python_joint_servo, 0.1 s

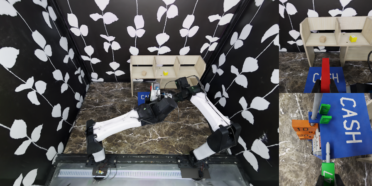R joints 19 90 89 -62 -27 -68, 327 -118 230, 24 56 -79, 97 -4 26, 17. L joints -71 98 104 -41 -70 -32, 290 -19 374, 97 6 -22, 6 -100 -3, 12. Camera -134 55 883, 64 0 -77, 1 -100 1
right.servo_j([0.328, 1.579, 1.546, -1.079, -0.474, -1.189])
right.gripper.move(0.017)
left.servo_j([-1.236, 1.718, 1.810, -0.723, -1.214, -0.566])
left.gripper.move(0.012)

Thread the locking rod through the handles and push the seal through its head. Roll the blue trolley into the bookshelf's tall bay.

right.gripper.move(0.003)
left.servo_j([-1.235, 1.677, 1.713, -0.613, -1.202, -0.562])
left.gripper.move(0.000)
